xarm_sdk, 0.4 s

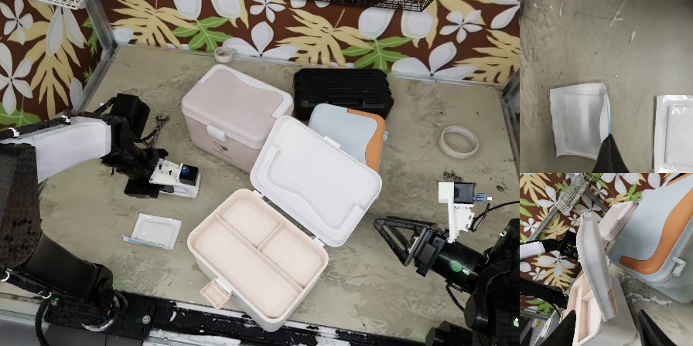R 177 -178 195, 52 83 -20, 48 -48 -74, 63. L 262 246 44, 11 -32 -94, -99 3 -13, 1. Camera -104 -12 755, 52 8 -85, 16 -99 0
right.set_servo_cartesian([177.4, -177.6, 194.8, -105.3, -40.0, -21.8])
right.set_gripper_position(561)
left.set_servo_cartesian([262.2, 246.2, 44.3, -172.0, -18.2, -94.5])
left.set_gripper_position(8)

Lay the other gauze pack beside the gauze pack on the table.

right.set_servo_cartesian([173.8, -176.7, 196.3, -106.3, -39.3, -21.6])
right.set_gripper_position(261)
left.set_servo_cartesian([261.9, 246.0, 43.8, -172.2, -18.3, -94.4])
left.set_gripper_position(301)
